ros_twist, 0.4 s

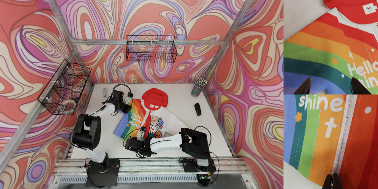R 152 110 29, 53 31 -79, -18 -87 -46, 3. L 397 168 99, 48 -37 -80, -66 -75 -4, 56. Camera -126 66 878, 64 -1 -77, -1 -100 0

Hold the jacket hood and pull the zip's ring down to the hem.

right_twist: {linear: {x: -0.002, y: -0.001, z: 0.000}, angular: {x: -0.02, y: 0.00, z: 0.01}}
right_gripper: {position: 0.000}
left_twist: {linear: {x: -0.147, y: 0.004, z: -0.005}, angular: {x: 0.01, y: -0.02, z: -0.28}}
left_gripper: {position: 0.049}
